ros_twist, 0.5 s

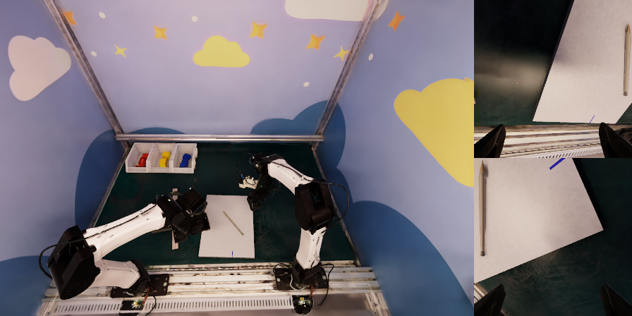R 300 -160 82, -13 16 -98, 81 -56 -20, 95. L 161 102 93, 5 -25 -97, 28 -93 25, 95. Camera -156 -26 891, 67 -5 -74, -4 -100 3

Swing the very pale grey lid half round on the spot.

right_twist: {linear: {x: 0.095, y: 0.072, z: -0.004}, angular: {x: 0.00, y: -0.01, z: 0.68}}
right_gripper: {position: 0.096}
left_twist: {linear: {x: -0.091, y: -0.094, z: -0.001}, angular: {x: 0.01, y: 0.00, z: 0.22}}
left_gripper: {position: 0.096}
